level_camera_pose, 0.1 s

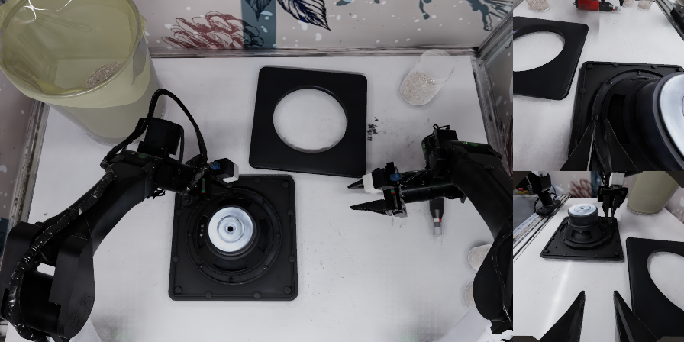R 196 751 187, -88 48 -5, -6 0 100, 41. L -77 785 214, 76 65 -3, 1 -6 -100, 13. Camera 848, -1 95 31, 100 1 0
R549688297412548495494500600041 L481696303576565497501494400013

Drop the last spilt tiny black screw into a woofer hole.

R549688297412548495494501600040 L472688303570570516522501402013
